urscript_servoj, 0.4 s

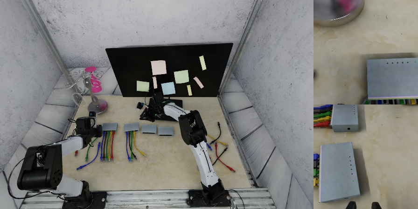R joints 27 137 108 -27 -44 -48, 460 49 78, 7 79 -60, 100 -6 4, 14. L joints 3 85 35 8 2 3, 383 322 79, 75 1 -66, -1 -100 -3, 33. Camera -146 -47 877, 67 -1 -74, -1 -100 -1
servoj([0.4688, 2.3991, 1.8865, -0.4669, -0.7601, -0.8344]) # right
rq_move(213) # right
servoj([0.0517, 1.4867, 0.6072, 0.1445, 0.0300, 0.0494]) # left
rq_move(158) # left

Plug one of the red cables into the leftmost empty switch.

servoj([0.4795, 2.4289, 1.8758, -0.4908, -0.7650, -0.8424]) # right
rq_move(214) # right
servoj([0.3172, 1.5921, 0.6764, 0.0943, 0.3684, 0.3500]) # left
rq_move(156) # left
